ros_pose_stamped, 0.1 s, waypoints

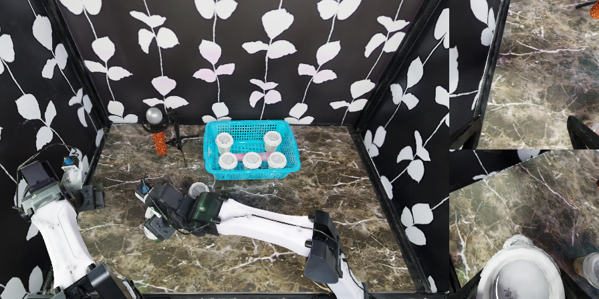R 207 237 183, 37 57 -73, 84 -54 1, 70. L 258 455 190, 56 10 -82, 18 -98 0, 93. Camera -124 67 879, 64 -2 -77, 0 -100 2
right_pose: {position: {x: 0.2072, y: 0.2370, z: 0.1830}, orientation: {x: -0.815, y: -0.448, z: -0.323, w: 0.173}}
right_gripper: {position: 0.0695}
left_pose: {position: {x: 0.2584, y: 0.4546, z: 0.1904}, orientation: {x: -0.951, y: -0.087, z: -0.296, w: 0.025}}
left_gripper: {position: 0.0932}

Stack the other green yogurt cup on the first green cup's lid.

right_pose: {position: {x: 0.2086, y: 0.2388, z: 0.1845}, orientation: {x: -0.817, y: -0.439, z: -0.331, w: 0.175}}
right_gripper: {position: 0.0644}
left_pose: {position: {x: 0.2585, y: 0.4544, z: 0.1903}, orientation: {x: -0.952, y: -0.083, z: -0.294, w: 0.027}}
left_gripper: {position: 0.0937}
